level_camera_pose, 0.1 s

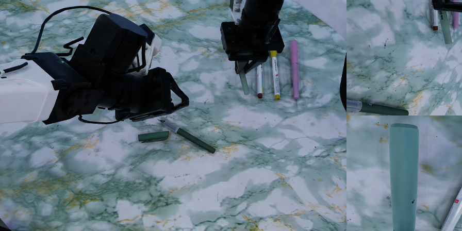R 133 650 479, -8 100 -5, 99 8 11, 10. L 3 607 372, 65 71 27, 76 -64 -15, 39. Camera 707, 0 87 50, 100 0 0
R533663370492600495599508511010 L501652343565571527576436485039

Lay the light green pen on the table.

R536668377500600500600500492000 L499653342560579516578448465040
